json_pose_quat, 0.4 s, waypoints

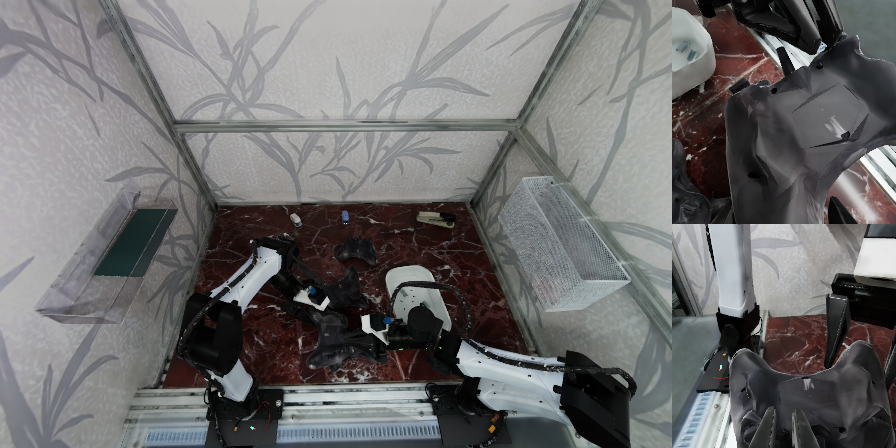R 114 27 200, 1 99 -14, 100 -2 -7, 9. L 188 105 165, -46 -64 -62, -83 56 3, 51. Camera -82 64 912, 62 -2 -79, -2 -100 0
{"right": {"position": [0.114, 0.027, 0.200], "rotation": [0.478, -0.556, -0.511, -0.449], "gripper": 0.009}, "left": {"position": [0.188, 0.105, 0.165], "rotation": [0.391, 0.427, -0.793, 0.191], "gripper": 0.051}}

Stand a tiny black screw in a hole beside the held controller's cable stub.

{"right": {"position": [0.114, 0.028, 0.207], "rotation": [0.478, -0.548, -0.511, -0.458], "gripper": 0.007}, "left": {"rotation": [0.391, 0.426, -0.793, 0.191], "gripper": 0.012}}
